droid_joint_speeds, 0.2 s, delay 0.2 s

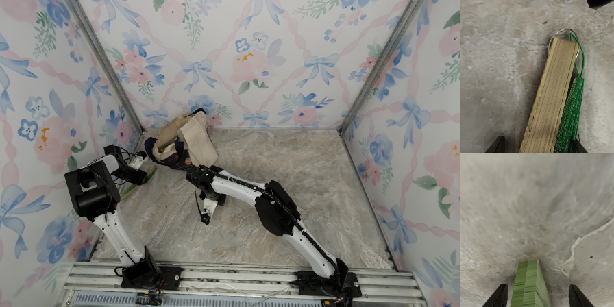R joints 57 142 122 -63 11 -109, 305 102 23, 21 0 -98, 25 97 5, 51. L joints 28 121 81 -36 14 45, 406 472 14, 31 -11 -94, -33 -94 0, 54. Camera -94 2 850, 62 4 -78, 3 -100 -3

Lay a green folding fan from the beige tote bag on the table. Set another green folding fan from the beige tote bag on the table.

[0.00, 0.00, 0.00, 0.00, 0.00, 0.00, 1.00, 0.00, 0.00, 0.00, 0.01, -0.01, -0.01, 0.92]
